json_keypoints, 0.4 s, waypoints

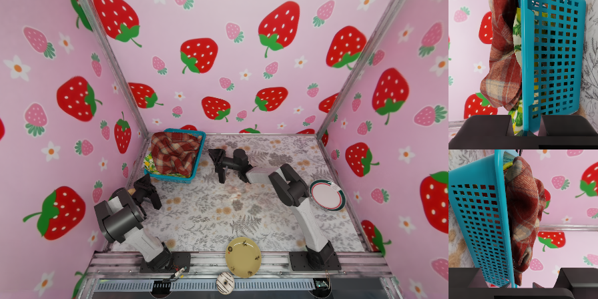R 491 136 132, 32 94 -6, 4 5 100, 30. L 361 449 108, 92 -35 -15, -15 3 -99, 4. Camera -127 72 890, 64 -1 -77, -1 -100 0
{"right": {"points": [452.5, 22.3, 139.8, 490.5, 134.2, 107.1, 492.2, 137.0, 157.4]}, "left": {"points": [250.3, 490.8, 126.7, 359.3, 449.0, 96.4, 363.0, 448.2, 120.1]}}

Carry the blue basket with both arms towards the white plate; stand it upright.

{"right": {"points": [484.4, 14.6, 121.2, 522.6, 126.8, 90.0, 523.6, 129.2, 139.8]}, "left": {"points": [250.3, 490.8, 126.6, 359.6, 448.9, 98.3, 362.7, 448.4, 118.0]}}
